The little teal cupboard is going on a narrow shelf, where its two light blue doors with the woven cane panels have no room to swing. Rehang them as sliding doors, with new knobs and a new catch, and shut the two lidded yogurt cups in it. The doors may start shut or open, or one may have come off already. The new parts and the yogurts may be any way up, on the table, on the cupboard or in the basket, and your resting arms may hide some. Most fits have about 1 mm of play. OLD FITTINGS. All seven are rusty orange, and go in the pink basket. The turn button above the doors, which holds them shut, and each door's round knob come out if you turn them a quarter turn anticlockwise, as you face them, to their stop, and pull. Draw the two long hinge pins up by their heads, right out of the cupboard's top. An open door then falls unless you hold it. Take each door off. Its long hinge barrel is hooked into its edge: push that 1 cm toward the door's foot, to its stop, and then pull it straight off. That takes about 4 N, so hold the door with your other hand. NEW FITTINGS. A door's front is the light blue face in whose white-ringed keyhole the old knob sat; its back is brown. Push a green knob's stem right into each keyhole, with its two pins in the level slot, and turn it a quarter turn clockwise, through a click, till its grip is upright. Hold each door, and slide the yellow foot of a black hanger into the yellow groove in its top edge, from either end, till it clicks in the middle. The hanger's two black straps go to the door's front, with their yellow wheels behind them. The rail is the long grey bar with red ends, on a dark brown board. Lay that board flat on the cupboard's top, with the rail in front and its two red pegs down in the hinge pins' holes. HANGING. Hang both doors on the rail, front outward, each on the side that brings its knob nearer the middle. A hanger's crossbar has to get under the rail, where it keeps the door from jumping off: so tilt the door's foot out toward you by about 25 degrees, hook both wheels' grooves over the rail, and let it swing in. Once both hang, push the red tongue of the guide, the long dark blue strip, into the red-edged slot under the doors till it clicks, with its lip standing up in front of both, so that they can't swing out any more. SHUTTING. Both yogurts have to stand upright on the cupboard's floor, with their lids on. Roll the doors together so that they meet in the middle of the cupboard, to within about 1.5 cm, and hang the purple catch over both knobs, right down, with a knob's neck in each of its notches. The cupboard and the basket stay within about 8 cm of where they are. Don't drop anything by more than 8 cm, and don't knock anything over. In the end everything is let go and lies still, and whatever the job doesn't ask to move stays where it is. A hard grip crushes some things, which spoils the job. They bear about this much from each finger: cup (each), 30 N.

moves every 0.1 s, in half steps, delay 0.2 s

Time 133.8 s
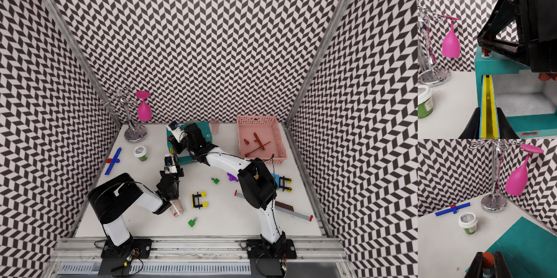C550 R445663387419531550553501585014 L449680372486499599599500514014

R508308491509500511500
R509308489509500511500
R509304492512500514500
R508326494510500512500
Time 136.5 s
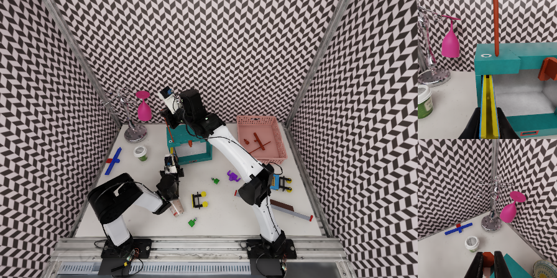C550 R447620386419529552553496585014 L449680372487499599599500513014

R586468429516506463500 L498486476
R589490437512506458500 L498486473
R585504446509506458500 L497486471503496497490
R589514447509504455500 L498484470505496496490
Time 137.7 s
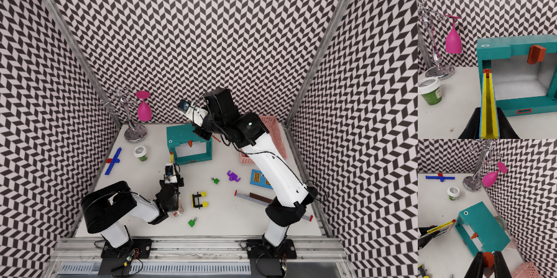C550 R481612364441552562542455578014 L450681360487501599599504513014

R584548497503494461500 L498470470
R581548502503492463500 L499466472502496499490
R582554504501492465500 L501460470502498496490
R579558509500490466500 L499470480
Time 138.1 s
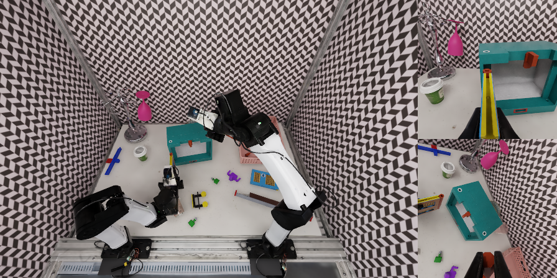C550 R493618366451560563533446578014 L451677355487500599599502513014

R571558513500488469500 L497484490
R565562515498486470500 L496496495
R545544506499488477500 L499496496
R539540509500486482500 L500494497
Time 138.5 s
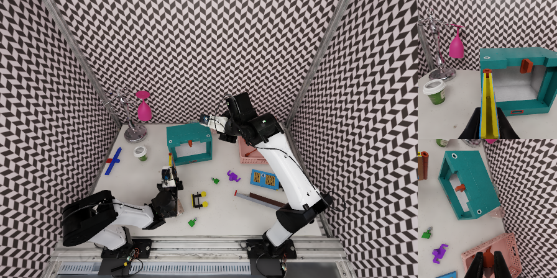C550 R505628370461568562522442578014 L451673352487499599599500513014

R539542514501486483500 L500492497
R552556524499488480500 L500492500
R541544517498490486500 L500492500
R537542518498488486500 L500494500
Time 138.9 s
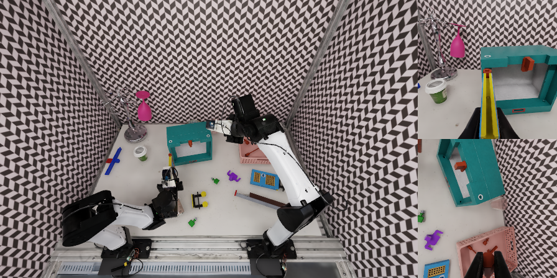C550 R512636374467573559512441580014 L451674352486499599599501514014

R534550524498488486500 L503494500
R543568532494488481500 L503496500
R532560525493490485500 L503496500
R529564528491490487500
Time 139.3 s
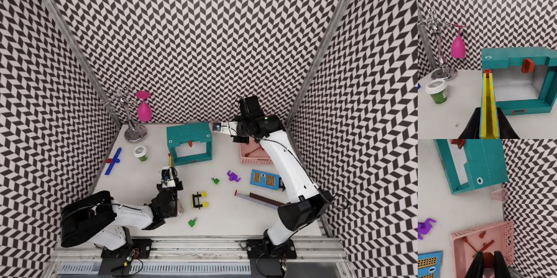C550 R519642378471575559505440580014 L451673352486499599599501514014

R530568529491488487500
R540578534490488485500
R531566524491490487500
R529568525491490489500
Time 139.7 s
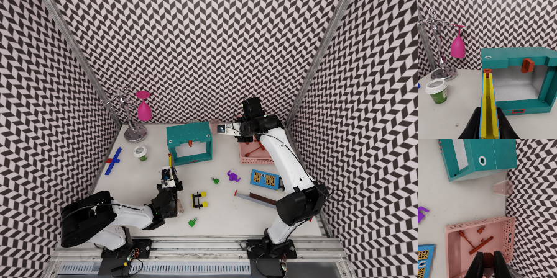C550 R525650384475578557498441581014 L451673352486499599599501514014

R529566528492488488500
R538574538491490487500
R529566528491492489500
R526570525489490491500
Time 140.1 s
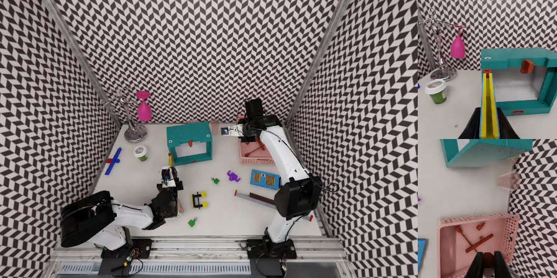C550 R531658390479581555492443582014 L451673352486499599599500514014

R528568526489490491500
R537576534488490489500
R529566525489492491500
R525560526491492492500
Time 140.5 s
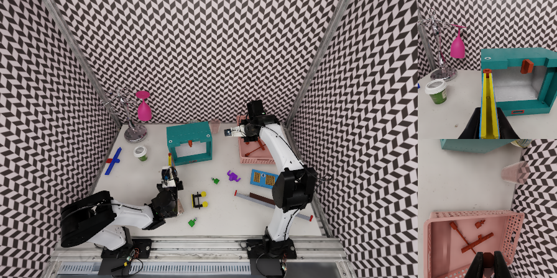C550 R536667397482584552486446583014 L451673352486499599599500514014

R524552532494490492500
R532560541492490491500
R529552531492492494500
R528558526492494494500
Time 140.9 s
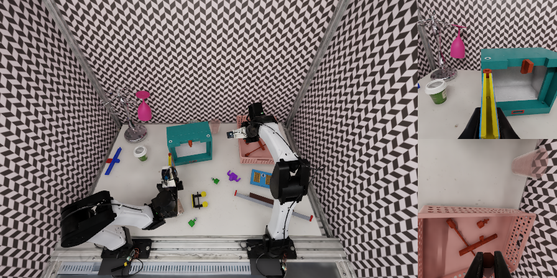C550 R540676402485586548481450584014 L451673352486499599599500514014

R523558527492492494500
R527564538494492492500
R523576530493494495500
R516578515493496498500
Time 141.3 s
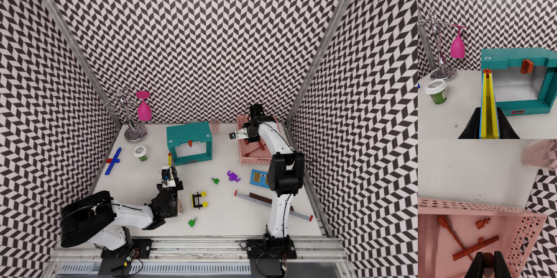C550 R544685409487588546477452585014 L451673352486499599599500514014

R508568503494498500500
R503556495494498500500
R504558489492498499500
R503556485489498499500
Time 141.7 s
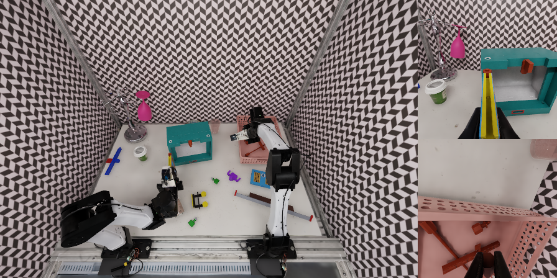C550 R546694414488588546475452584014 L451673352486499599599500514014

R503556482487500500500
R503554479487500500500
R503552476487500500500
R503550476487500500500
